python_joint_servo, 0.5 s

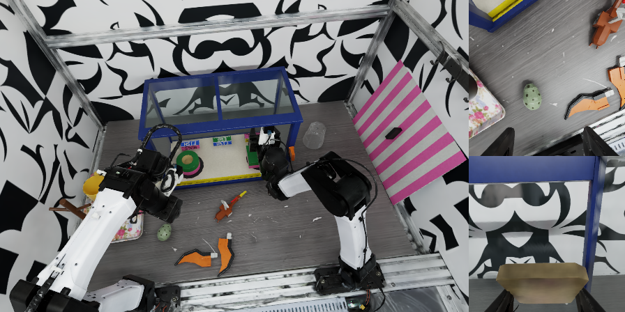R joints 32 120 54 75 32 -5, 488 -105 199, 99 -1 13, -1 -100 -1, 57. L joints -22 72 67 -73 2 9, 217 213 180, 15 -10 -98, -51 -86 1, 61. Camera -93 30 889, 56 -4 -83, -10 -99 -3
right.servo_j([0.565, 2.090, 0.937, 1.316, 0.558, -0.084])
right.gripper.move(0.057)
left.servo_j([-0.381, 1.265, 1.164, -1.279, 0.032, 0.161])
left.gripper.move(0.061)

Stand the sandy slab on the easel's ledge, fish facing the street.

right.servo_j([0.585, 1.972, 0.875, 0.927, 0.548, 0.073])
right.gripper.move(0.016)
